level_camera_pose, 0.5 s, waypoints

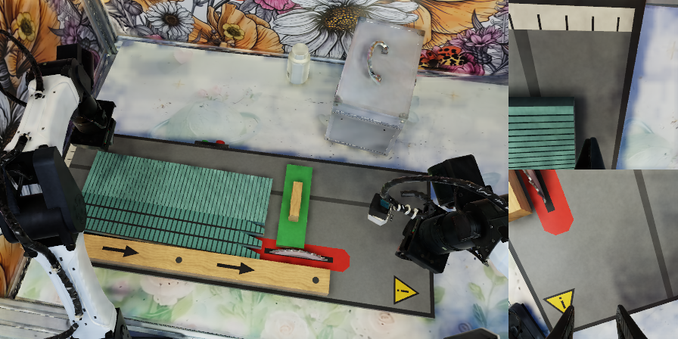R 260 759 225, -24 96 13, 48 0 88, 37. L -334 805 474, 0 100 9, 14 -9 99, 0. Camera 896, -2 89 45, 100 2 0
R565690306476596513548500588037 L416701369500600509514491599000

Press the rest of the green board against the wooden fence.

L414705371502599511516488598000
